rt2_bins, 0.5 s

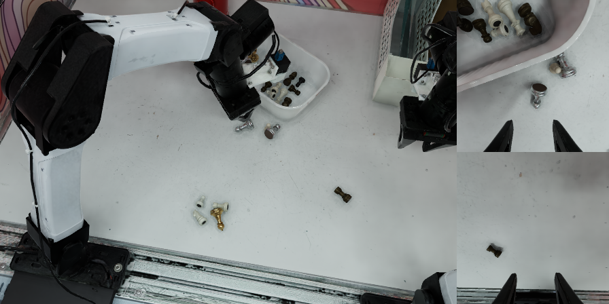R 279 -260 127, -2 0 -100, 3 -100 0, 39. L 338 57 75, 14 -19 -97, -80 -60 0, 43. Camera -121 3 717, 48 8 -87, 17 -98 1

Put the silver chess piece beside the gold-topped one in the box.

0 125 124 126 128 128 122 142 127 128 117 129 126 121 129
